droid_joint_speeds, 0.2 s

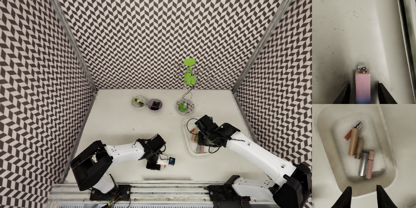R joints 36 72 58 -61 16 43, 230 -191 137, 36 -7 -93, -16 -99 1, 40. L joints -53 87 41 -29 16 47, 134 53 18, -8 -36 -93, -98 20 1, 39. Camera -115 70 877, 63 0 -78, 0 -100 0

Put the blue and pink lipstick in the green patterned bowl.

[0.00, 0.00, 0.00, 0.00, 0.00, 0.00, 0.57, 0.02, 0.03, 0.01, 0.00, 0.02, 0.01, 1.00]
